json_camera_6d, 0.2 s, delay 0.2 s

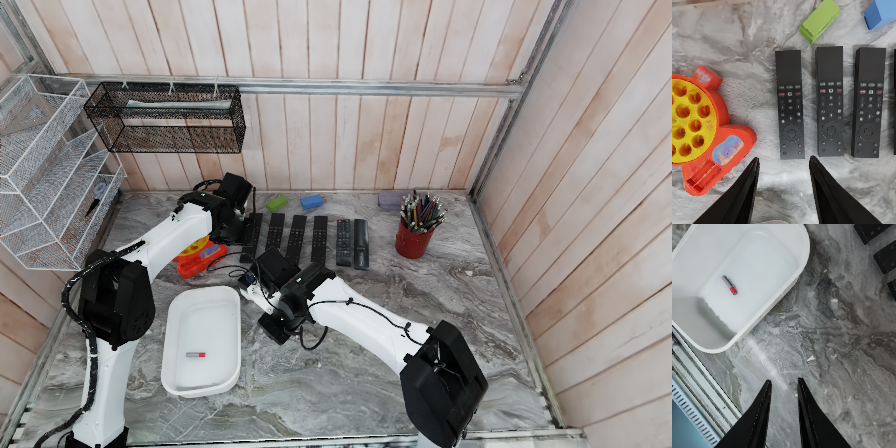R -126 215 792, -36 48 80, 56 -57 60, 27. L -254 37 989, -2 27 96, 100 8 0, 53. Camera 879, 3 -64 -77
{"right": {"position": [-0.126, 0.215, 0.792], "rotation": [-0.743, -0.666, 0.063, 0.563, -0.572, 0.597], "gripper": 0.027}, "left": {"position": [-0.254, 0.037, 0.989], "rotation": [0.074, -0.959, 0.274, 0.997, 0.077, 0.001], "gripper": 0.053}}

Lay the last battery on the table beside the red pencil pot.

{"right": {"position": [-0.185, 0.217, 0.785], "rotation": [-0.802, -0.587, -0.107, 0.385, -0.646, 0.659], "gripper": 0.027}, "left": {"position": [-0.289, 0.026, 0.953], "rotation": [0.186, -0.957, 0.223, 0.981, 0.166, -0.103], "gripper": 0.054}}
